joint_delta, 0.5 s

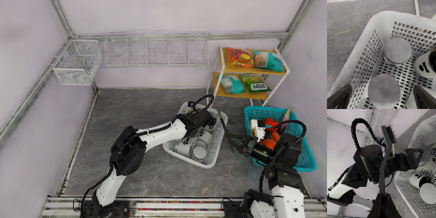R joints -17 32 29 -17 -68 49, 213 -209 267, 61 78 -12, 23 -32 -92, 8. L joints -56 123 103 -40 -34 -41, 374 -72 128, 69 -3 -73, -8 -100 -3, 89. Camera -120 39 852, 63 2 -78, 1 -100 -2

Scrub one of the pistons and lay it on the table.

R500501500500500500492 L501511450555523493499
